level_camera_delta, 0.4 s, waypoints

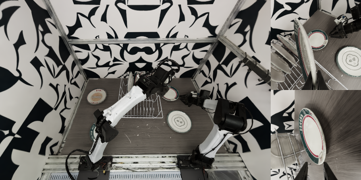R 403 746 516, -55 54 64, 34 84 -42, 25. L 180 507 429, 50 67 55, 65 13 -75, 5. Camera 803, 1 78 63, 100 -1 0

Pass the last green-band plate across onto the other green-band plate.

R500500500500501500501 L532484520540526520495
